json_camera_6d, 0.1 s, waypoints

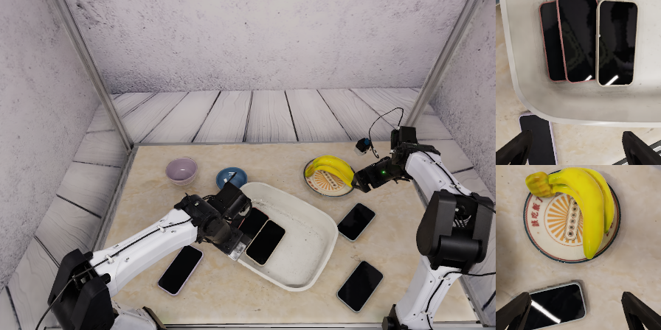R 384 43 954, -23 27 93, 86 -39 33, 87. L -58 207 814, 14 42 90, 81 47 -35, 87. Camera 885, -2 -66 -75
{"right": {"position": [0.384, 0.043, 0.954], "rotation": [-0.454, -0.880, 0.142, 0.860, -0.391, 0.327], "gripper": 0.087}, "left": {"position": [-0.058, 0.207, 0.814], "rotation": [0.570, -0.777, 0.270, 0.810, 0.473, -0.347], "gripper": 0.087}}

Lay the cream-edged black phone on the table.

{"right": {"position": [0.384, 0.043, 0.953], "rotation": [-0.454, -0.879, 0.148, 0.861, -0.390, 0.327], "gripper": 0.087}, "left": {"position": [-0.015, 0.203, 0.839], "rotation": [0.528, -0.801, 0.283, 0.843, 0.452, -0.293], "gripper": 0.087}}
